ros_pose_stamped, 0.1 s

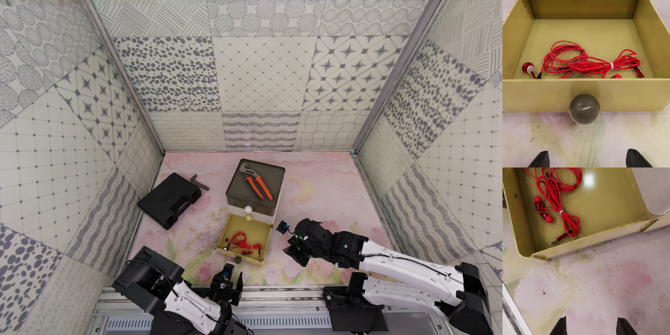R 142 -78 130, 30 47 -83, 82 -57 -2, 36. L 73 124 56, 84 -26 -48, -29 -96 0, 55. Camera -101 57 878, 64 0 -77, -1 -100 0
right_pose: {position: {x: 0.1415, y: -0.0781, z: 0.1299}, orientation: {x: -0.849, y: -0.442, z: -0.252, w: 0.144}}
right_gripper: {position: 0.0362}
left_pose: {position: {x: 0.0726, y: 0.1245, z: 0.0564}, orientation: {x: 0.852, y: -0.127, z: 0.502, w: 0.078}}
left_gripper: {position: 0.0552}

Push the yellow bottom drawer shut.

right_pose: {position: {x: 0.1393, y: -0.1040, z: 0.1308}, orientation: {x: -0.862, y: -0.412, z: -0.265, w: 0.132}}
right_gripper: {position: 0.0369}
left_pose: {position: {x: 0.0727, y: 0.1246, z: 0.0565}, orientation: {x: 0.852, y: -0.128, z: 0.502, w: 0.077}}
left_gripper: {position: 0.0556}
